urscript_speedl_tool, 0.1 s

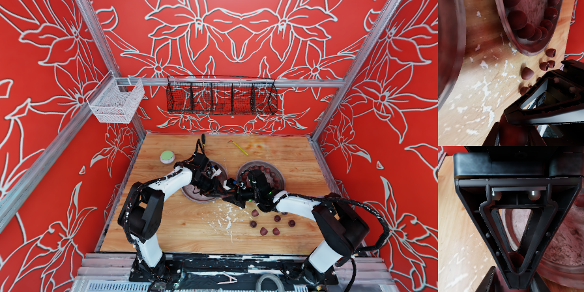R 35 764 370, -86 48 15, 18 1 98, 28. L 20 757 377, 75 65 -14, 64 -76 -11, 28. Camera 861, 0 75 66, 100 -1 0

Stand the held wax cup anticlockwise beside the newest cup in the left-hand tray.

speedl(in_tool([0.000, 0.000, 0.000, 0.00, 0.00, 0.00]), a=5) # right
rq_move(118) # right
speedl(in_tool([0.000, 0.000, 0.000, 0.01, -0.02, -0.02]), a=5) # left
rq_move(194) # left
